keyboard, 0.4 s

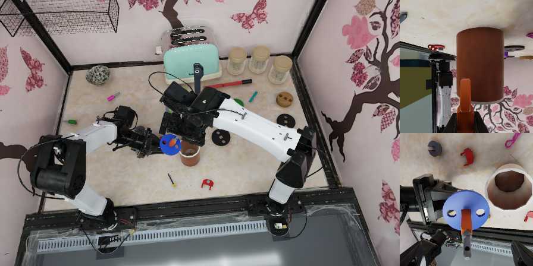R -80 680 334, -39 92 7, 91 40 -15, 95. L -139 803 342, 90 42 -14, 16 0 99, 14. Camera 915, -1 89 45, 100 1 0

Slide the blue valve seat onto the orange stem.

R> f1 L> x14
